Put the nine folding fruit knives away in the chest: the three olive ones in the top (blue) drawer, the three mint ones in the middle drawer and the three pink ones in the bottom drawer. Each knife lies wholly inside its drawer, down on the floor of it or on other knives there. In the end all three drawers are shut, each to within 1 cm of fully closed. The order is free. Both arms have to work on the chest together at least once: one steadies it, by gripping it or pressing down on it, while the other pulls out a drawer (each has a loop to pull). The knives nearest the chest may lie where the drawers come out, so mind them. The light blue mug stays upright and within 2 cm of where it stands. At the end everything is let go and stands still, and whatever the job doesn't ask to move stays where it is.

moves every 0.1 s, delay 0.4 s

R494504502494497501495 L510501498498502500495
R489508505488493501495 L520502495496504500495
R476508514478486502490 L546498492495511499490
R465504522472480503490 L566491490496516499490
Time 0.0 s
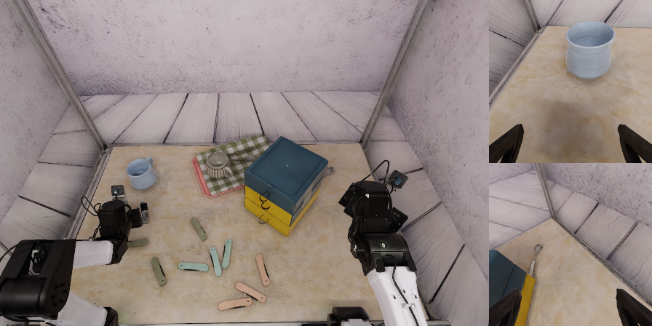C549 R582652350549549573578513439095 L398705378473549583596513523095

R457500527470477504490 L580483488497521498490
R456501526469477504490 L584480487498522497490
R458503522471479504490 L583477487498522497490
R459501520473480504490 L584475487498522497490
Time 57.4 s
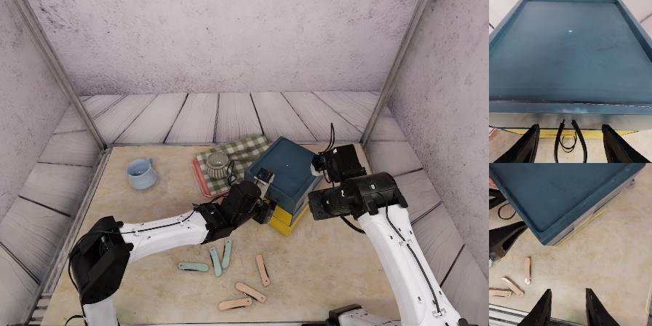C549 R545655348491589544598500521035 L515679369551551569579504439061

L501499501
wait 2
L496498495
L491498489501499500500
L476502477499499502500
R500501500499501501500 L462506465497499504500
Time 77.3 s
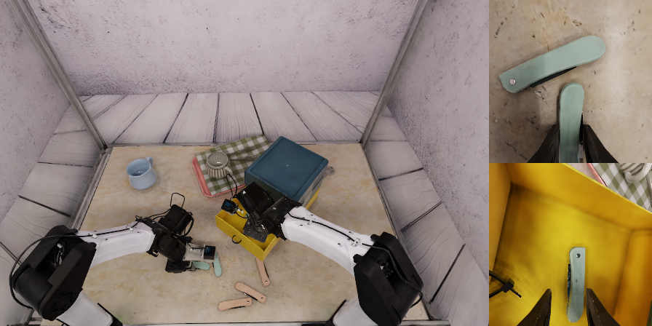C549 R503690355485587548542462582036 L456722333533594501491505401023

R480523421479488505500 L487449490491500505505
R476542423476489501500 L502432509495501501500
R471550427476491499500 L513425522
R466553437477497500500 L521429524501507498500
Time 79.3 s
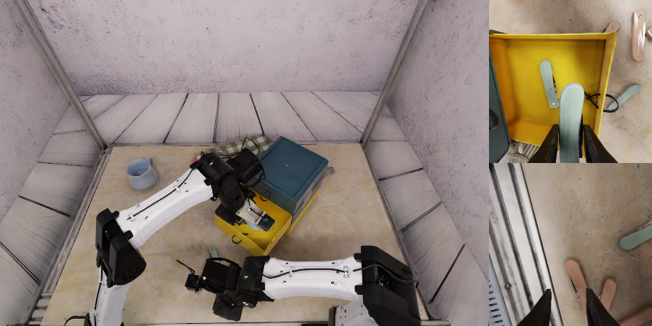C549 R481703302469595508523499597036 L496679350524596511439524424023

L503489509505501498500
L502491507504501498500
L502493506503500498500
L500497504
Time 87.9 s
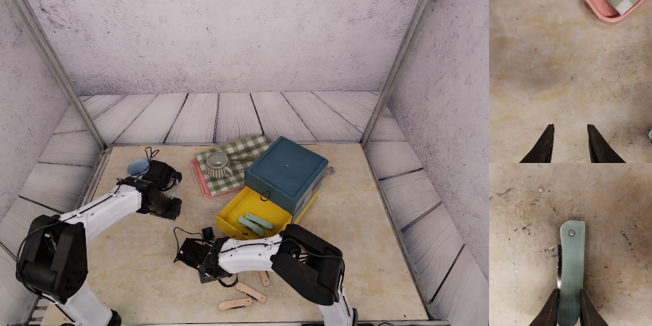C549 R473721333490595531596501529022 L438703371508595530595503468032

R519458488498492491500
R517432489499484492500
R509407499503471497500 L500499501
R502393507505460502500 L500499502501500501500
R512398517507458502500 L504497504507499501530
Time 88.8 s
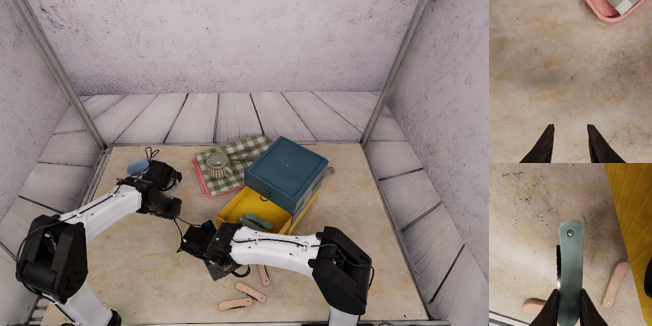C549 R484697329498596527584487552022 L438703371507595531595503468038

R531473546505486491500 L548478486541502490500
R516483538506492496500 L546477482540502485500
R501492530507496501500 L545475480538503481500
R491493519506497504500 L545471477535504477500
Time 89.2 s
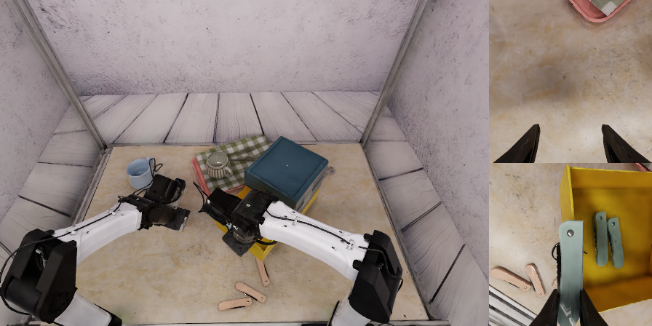C549 R497679339499596529566479572022 L443704365507588547593510466061

R487491514506498505500 L546466475533506475500
R487491513506499506500 L557457472530510473500
R487490513506499506500 L565451469527513471500
R487489513507499506500 L565454473520513475500
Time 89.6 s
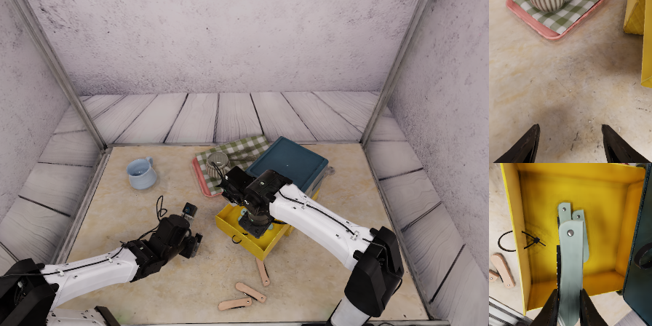C549 R507677347506596528561474575022 L456705352521568570590514460061

R487489513507499506500 L558465476514512481500
R487489513507500506500 L540479490508507489500
R488490512506500506500 L529488501504503494500
R490490510505500505500 L520487506503501495500
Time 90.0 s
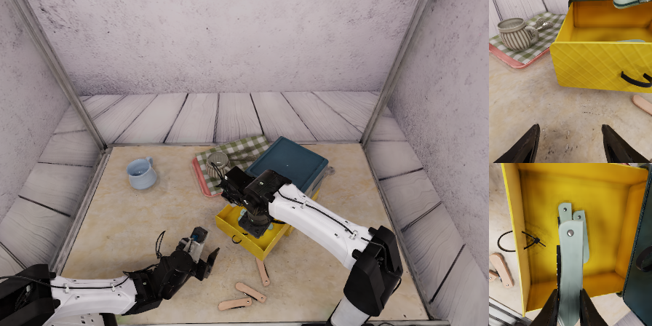C549 R507678348506596528560474576022 L473699339545543579585509447061

R493492507504500504500 L514488505503500495500
R496495504502500502500 L510490503503500496500
R499499501 L509491502503501497500
R500499500 L508492502502500497500
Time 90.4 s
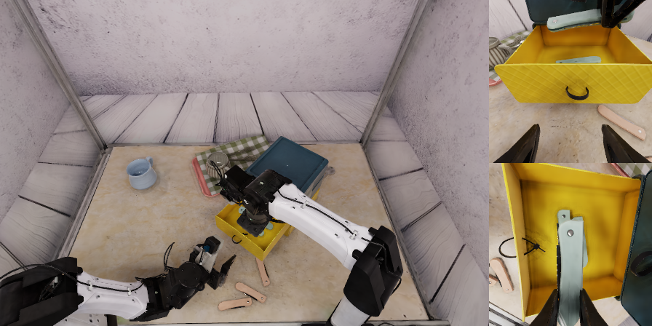C549 R505677349503595531560473575022 L484697334554535576580505440061

L508492502502500497500
L507493502502500497500
L505494502
L502497501
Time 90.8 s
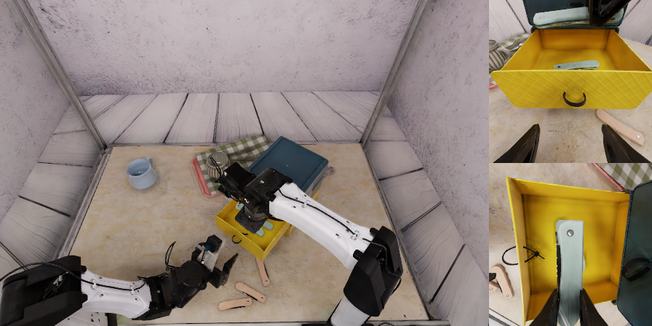C549 R503675351501594533561473574022 L485696335555533577580505440061

L501498500
hold
hold
hold
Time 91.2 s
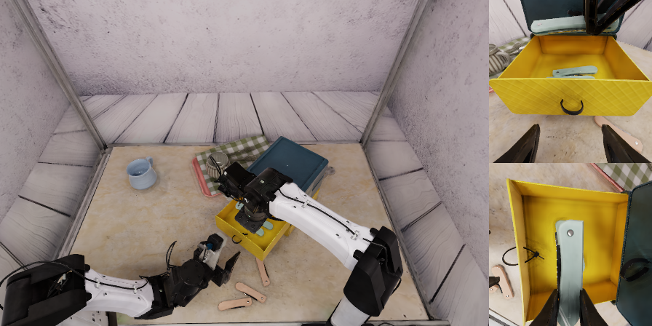C549 R503675351501594534561473574022 L487695335556531577580504441061

R498503503501494501500
R494505506502488502500
R493517512503483503500
R493529515503481503500
R497534513502486503500
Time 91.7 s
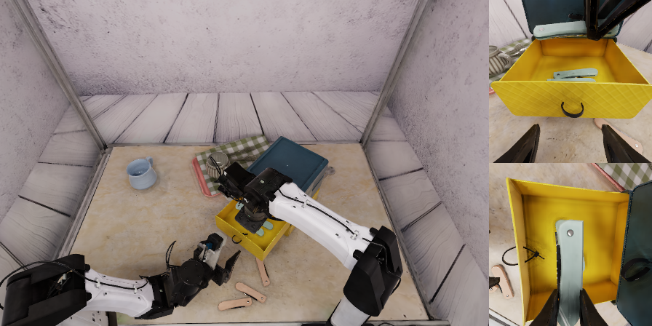C549 R503675351501594533561473575022 L487694336555530578581504441061

R497531511502492504500
R496525508502496505500
R497522506501498504500
R498517502500499503500
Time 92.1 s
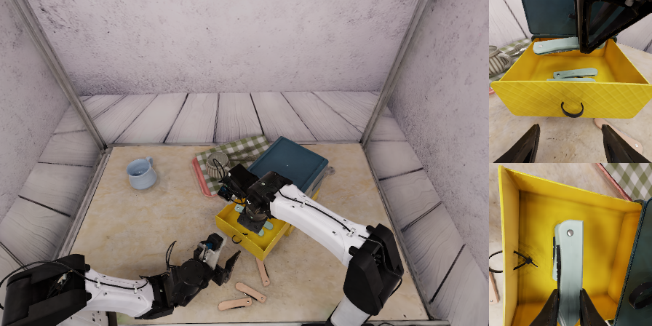C549 R504682354498594534551472582022 L487694336555530578581504441061

R498514500499499503500
R499512498498499502500
R499511497497499501500
R500509495497499501514
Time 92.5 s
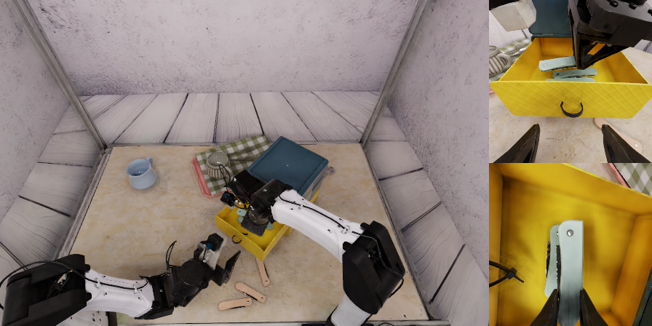C549 R505690357497594535548471583022 L487694335556530577581504441061

R500509494497499501513
R502501489495500500508
R504493483494500499500
R506474476493503501500
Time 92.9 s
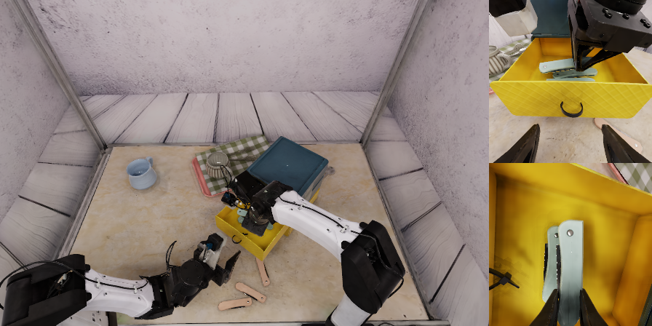C549 R505691357497594535548471583024 L487694335556530577581504441061

R506456473493506503500 L500500500500501501500
R508452474494514512500 L507500506
R513457475494521520500 L513500512500503500500
R527474473491533526500 L520500521
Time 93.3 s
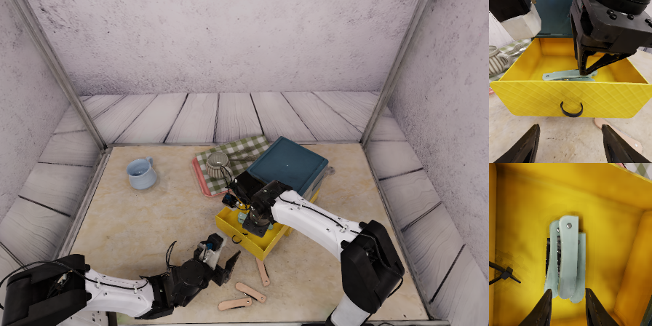C549 R506691356499595532548472583034 L487694335556530577581504441061

R536486474489542530500 L522500528
R542501465490548529500 L525497531500502499500
R540509457492550527500 L526496532
R533518454493551524500 L526496532
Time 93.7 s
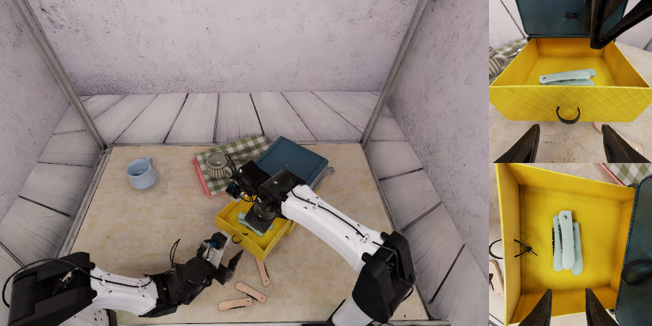C549 R509677352492595531561480577034 L489695337556531577580505440061

R528523457493553522500 L524498532500502499500
R520530468489549519500 L524498532
R515533476486545517500 L523499532
R510528486488533512500 L523500532499501499500
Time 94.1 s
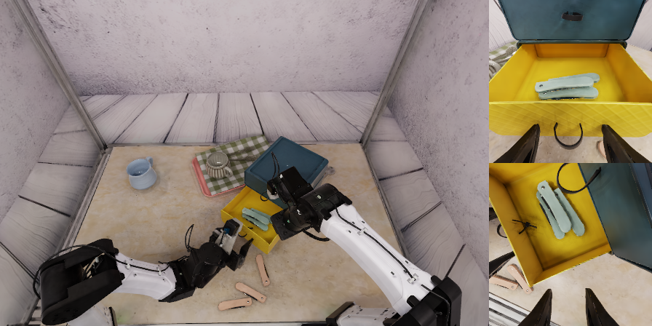C549 R525675342485594532592501540034 L497696347555532577580505440061

R506522491491522509500 L522500532
R501512495496511506500 L520500530
R499506497499504504500 L518500528
R497504497500501503500 L513500523500500500500
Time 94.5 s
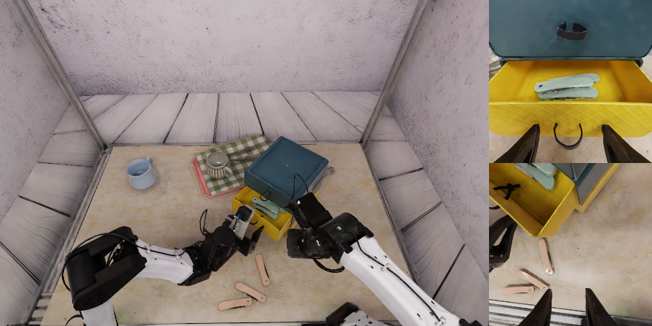C549 R534683332485594529598517495034 L505696358556532577580505440061

R497504497500501503500 L510499519
R497504497500501503500 L506499514
R498504497 L503499512500500499500
R498504497 L500500509
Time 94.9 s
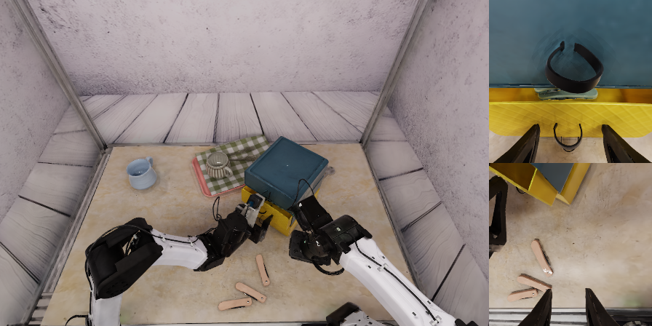C549 R536687331486595527596519482034 L513696367556532577580504440061

R498503498 L499500507
R498502499 L499500507
L498500507
L498500507
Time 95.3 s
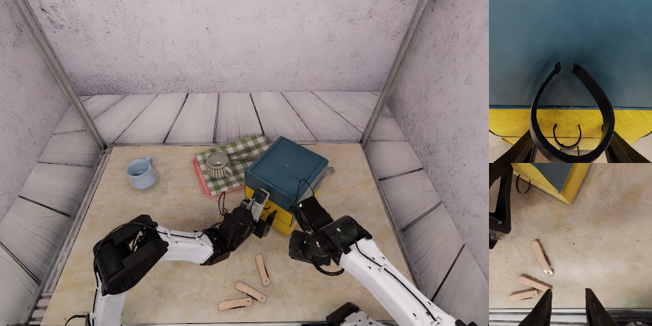C549 R536687331486595527596520481034 L515695370555532577580505440061

L498500507
L498500507
L498500506
L498500505
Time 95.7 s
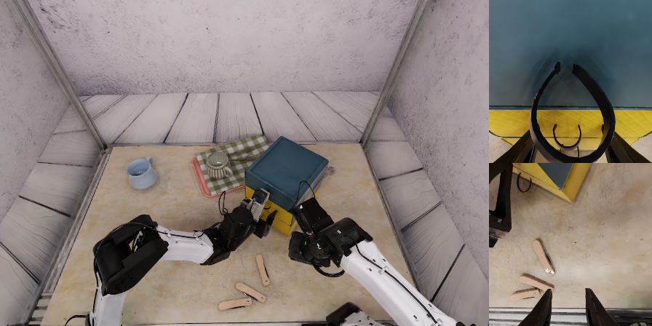C549 R535688330484595527596522481034 L515695370556533576580505440061

L499499503
L500499502
hold
hold
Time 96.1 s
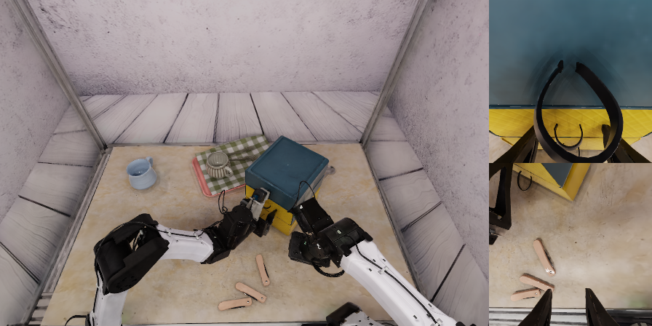C549 R535688330484595527596522481034 L515695371556533576580504439061

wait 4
L494500495
L489500488
L472510475495500507500
R501500500 L457519461490500515500
R498502502502497498509 L447520455484502522500
R494504503504494496509 L445519457480503526500
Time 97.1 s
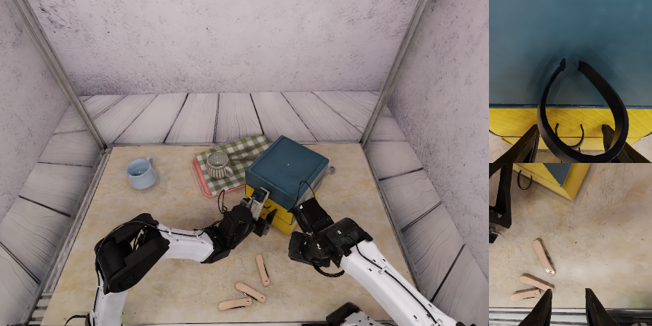C549 R535688330484595527596522481034 L515696371556532576580504440061

R482510505507486490505 L444521462476503527500
R472515508510479486500 L440530464472503528500
R455523511511474485500 L438534467468501526500
R445529513512473486500 L440527469466500523500
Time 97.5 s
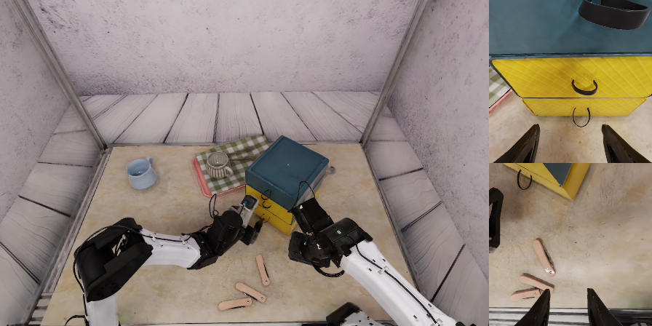C549 R535688330484595527596521481040 L504699364551545574580508440061

R448530511510478490500 L440517471465498519500
R457528509508483494500 L439511471465496517500
R476521509506491497500 L439509470465494515500
R488519507504495498500 L440508470466493514500
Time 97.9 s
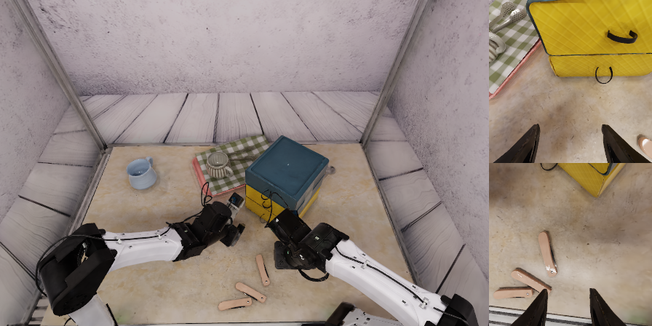C549 R524694329489595528599510506043 L488702361537569562579511440061

R497512505502498498500 L457505477475494510500
R501507502501498497500 L472505483483496506500
R501502503501499497500 L486508480488500505500
R501502502501499498500 L493508479490502504500
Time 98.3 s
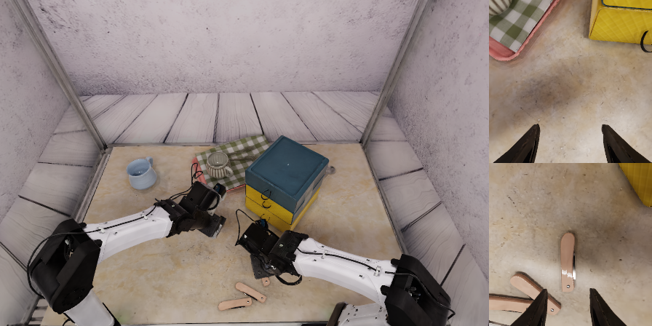C549 R512704329491595529597502524043 L471703363523588542584505446061

R501502502 L497506479492503503500
R501502502 L498505481494503502500
R501502502 L497505482494503502500
R501502502501499498500 L497505482494502502500
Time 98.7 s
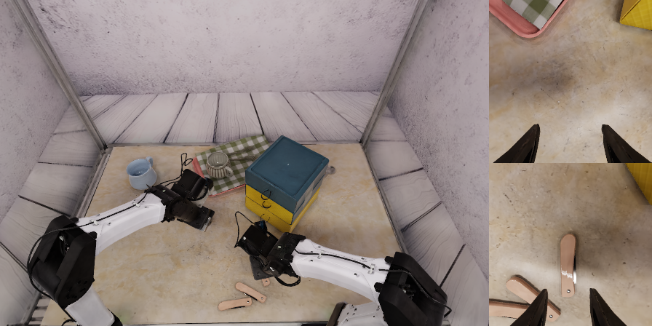C549 R512706329491595529597502524043 L462702364516593533588502452061

R501502502 L497504483495502502500
R501501502 L498503486496502502500
L498502490
L499500493
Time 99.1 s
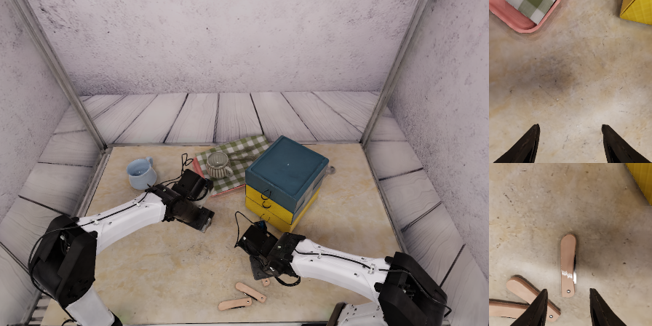C549 R512706329491595529597501525043 L462702363516594531587501451061

L500499496
L501498498
L502498500
hold
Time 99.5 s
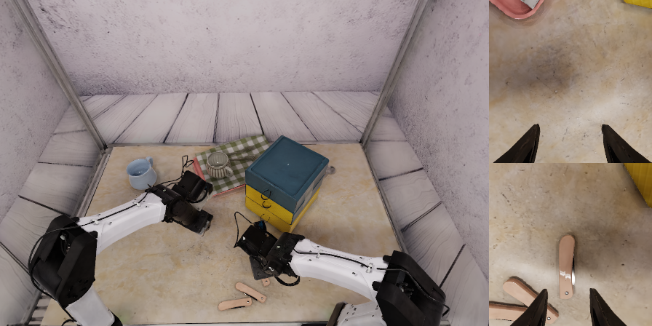C549 R512707330492595530597500525043 L461704360514595526587501451061

hold
hold
hold
hold
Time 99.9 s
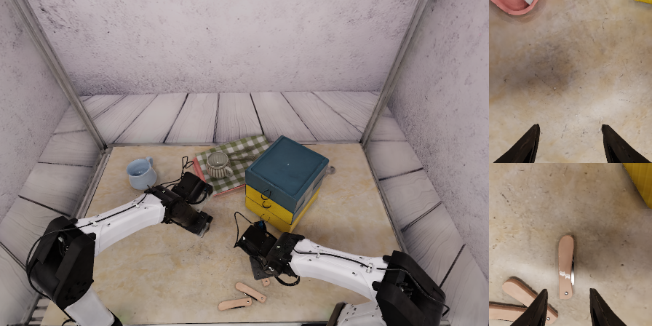C549 R512707330493595530597500525043 L461703359514595526587501450061

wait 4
R493508504502501502500
R487515507503502504500
R488526508503502504500
R490532507502501503500
R494530505501501502500
R497525504501501501500
R499516503
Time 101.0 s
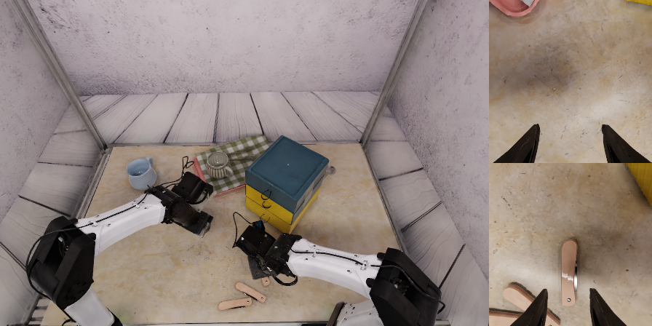C549 R510710331492595531597500525043 L461703359515595526586500450061

R501511501500501500500
R502506500
R503504499
R503503499 L500500502501499500500
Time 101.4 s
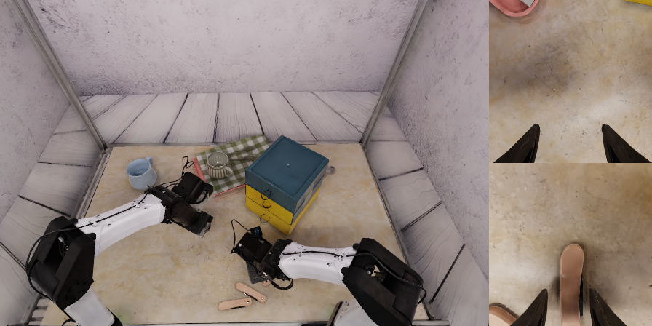C549 R510719331493595530597499525043 L461703359515595526586500450061

R503502499 L501499503
R503503499500501500495 L508498508507500497495
R503503499500501500495 L515496513512501495495
R504503498499501499490 L530494517521503491490
